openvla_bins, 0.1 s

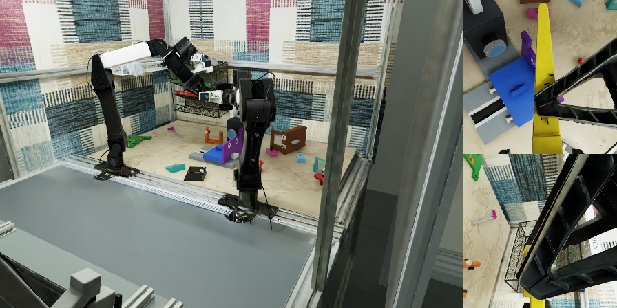R -75 -236 1321, -65 -17 74, 3 -98 -20, 8. L -118 -242 1310, 61 65 46, 45 19 -87, 39. Camera 576, 0 -93 -37

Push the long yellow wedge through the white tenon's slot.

128 128 128 128 128 128 0 128 128 128 128 128 128 98
